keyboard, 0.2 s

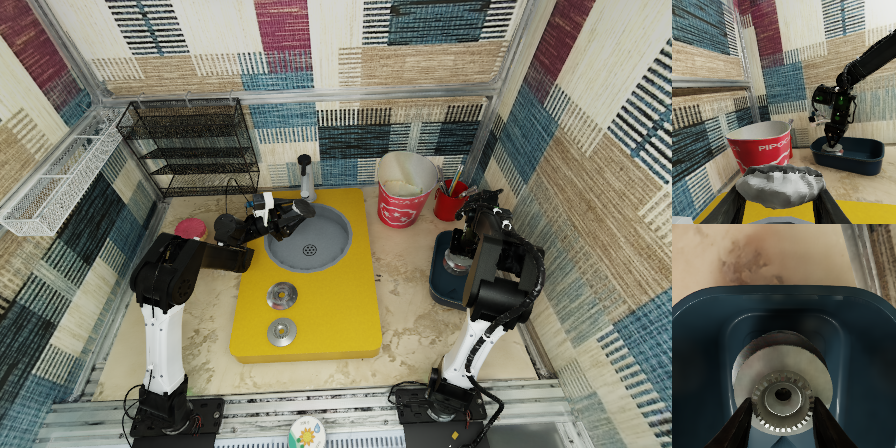R 356 781 536, 9 96 27, 95 0 -32, 42. L -108 616 570, 93 -27 24, 29 16 -94, 45. Camera 853, -2 77 64, 100 2 0

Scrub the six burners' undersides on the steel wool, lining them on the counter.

R> r19 s2 x15 L> x5
